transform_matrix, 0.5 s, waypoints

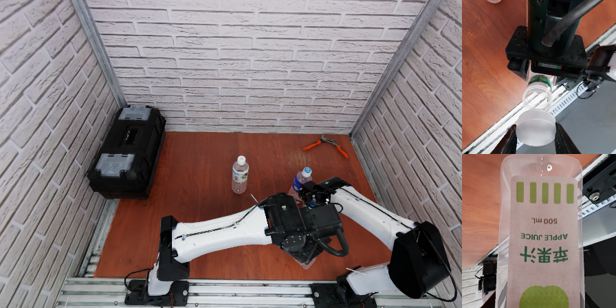R 96 -150 133, -54 38 -75, -73 -66 18, 58. L 82 -103 253, 13 -30 -94, -61 -78 16, 40. Camera -128 84 897, 63 -1 -78, 1 -100 2
right matrix: 0.428 -0.727 -0.537 0.096 -0.642 -0.663 0.385 -0.150 -0.636 0.180 -0.751 0.133; gripper: 0.058
left matrix: 0.782 -0.609 0.134 0.082 -0.553 -0.776 -0.304 -0.103 0.289 0.163 -0.943 0.253; gripper: 0.040

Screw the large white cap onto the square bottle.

right matrix: 0.466 -0.724 -0.509 0.099 -0.622 -0.677 0.394 -0.147 -0.630 0.133 -0.765 0.138; gripper: 0.049
left matrix: 0.782 -0.604 0.151 0.083 -0.540 -0.779 -0.319 -0.102 0.310 0.168 -0.936 0.261; gripper: 0.029
